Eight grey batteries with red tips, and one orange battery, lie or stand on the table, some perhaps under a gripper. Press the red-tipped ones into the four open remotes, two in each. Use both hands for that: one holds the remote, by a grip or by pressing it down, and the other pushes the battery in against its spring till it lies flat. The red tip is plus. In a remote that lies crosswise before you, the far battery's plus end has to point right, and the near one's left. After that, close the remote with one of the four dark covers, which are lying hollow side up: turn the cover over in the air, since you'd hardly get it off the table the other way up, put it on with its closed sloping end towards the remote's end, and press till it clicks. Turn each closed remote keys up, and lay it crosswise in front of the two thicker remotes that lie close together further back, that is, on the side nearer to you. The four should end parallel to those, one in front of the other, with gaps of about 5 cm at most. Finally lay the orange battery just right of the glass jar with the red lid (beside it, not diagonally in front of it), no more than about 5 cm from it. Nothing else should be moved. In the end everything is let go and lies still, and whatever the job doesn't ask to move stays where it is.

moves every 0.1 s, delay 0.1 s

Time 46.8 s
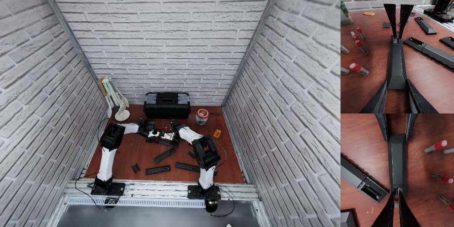C550 R505725358473596510530499595009 L479730367583550475473497404041

R496494504504498503491
R497493504503499502491
R499498502501499501491
R500503500500499500491
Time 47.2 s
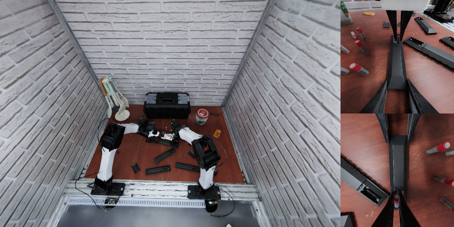C550 R504725358471595510530499595009 L479730367583550475473497404041

R501506500
R501508499499499499491
R501507499
R501506499
